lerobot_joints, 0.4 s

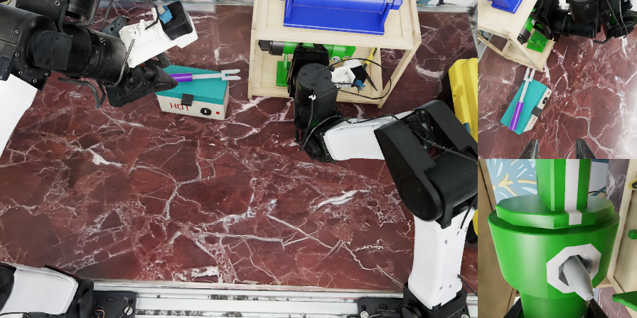R joints 30 119 59 54 30 96, 512 -111 137, 99 -2 -11, -11 4 -99, 40. L joints -18 84 101 -72 25 46, 304 129 323, 34 -56 -75, -93 -34 -16, 32. Camera -49 19 822, 41 0 -91, 2 -100 1
{"right_j1.pos": 29.6, "right_j2.pos": 119.2, "right_j3.pos": 59.2, "right_j4.pos": 54.0, "right_j5.pos": 30.5, "right_j6.pos": 95.9, "right_grip.pos": 43, "left_j1.pos": -17.9, "left_j2.pos": 84.3, "left_j3.pos": 101.1, "left_j4.pos": -71.8, "left_j5.pos": 25.5, "left_j6.pos": 45.9, "left_grip.pos": 34}

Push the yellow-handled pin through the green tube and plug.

{"right_j1.pos": 29.4, "right_j2.pos": 122.8, "right_j3.pos": 61.6, "right_j4.pos": 53.5, "right_j5.pos": 31.4, "right_j6.pos": 94.9, "right_grip.pos": 0, "left_j1.pos": -17.9, "left_j2.pos": 84.3, "left_j3.pos": 101.1, "left_j4.pos": -71.8, "left_j5.pos": 25.5, "left_j6.pos": 45.9, "left_grip.pos": 35}
